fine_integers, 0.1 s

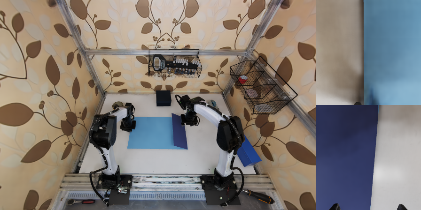R 335 -149 98, 4 1 -100, 3 -100 -1, 54. L 332 259 18, -2 0 -100, -1 -100 0, 8. Camera -145 50 881, 64 0 -76, 0 -100 0
33510,-14886,9804,-31311,-432,-642,5353,33242,25877,1760,-31372,173,287,785

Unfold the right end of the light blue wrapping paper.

32632,-11223,9605,-31482,-3,313,5472,33242,25876,1760,-31373,173,287,0
